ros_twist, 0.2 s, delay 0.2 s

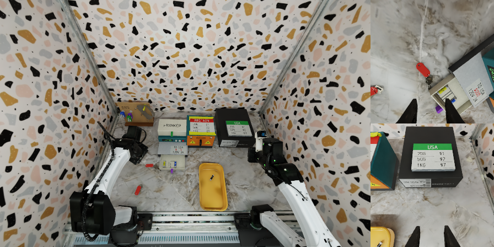R 279 -295 230, 74 -5 -67, -6 -100 1, 30. L 290 278 146, 31 -2 -95, 80 -53 28, 35. Camera -100 59 905, 63 -2 -78, -1 -100 2

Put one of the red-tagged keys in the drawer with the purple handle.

right_twist: {linear: {x: -0.002, y: 0.002, z: -0.009}, angular: {x: 0.01, y: 0.01, z: 0.00}}
right_gripper: {position: 0.030}
left_twist: {linear: {x: 0.008, y: -0.015, z: -0.053}, angular: {x: -0.08, y: 0.28, z: 0.57}}
left_gripper: {position: 0.036}
